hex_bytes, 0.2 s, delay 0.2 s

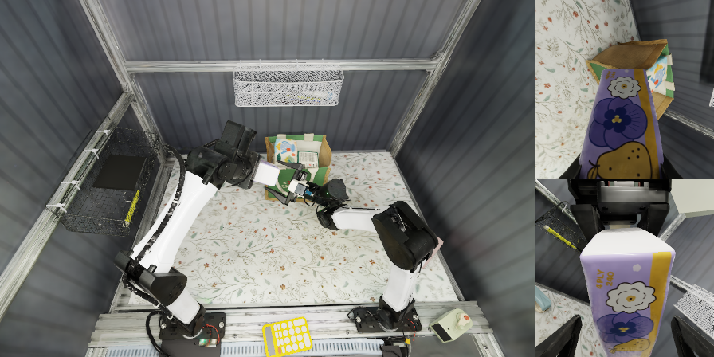R 16 578 484, -91 -33 24, 41 -64 66, 84. L -50 534 476, 26 74 62, 33 -67 67, 47. Camera 881, -1 77 63, 100 1 0

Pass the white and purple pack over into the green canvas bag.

7FA8077F98008008000018178057FF7F08037EBF73
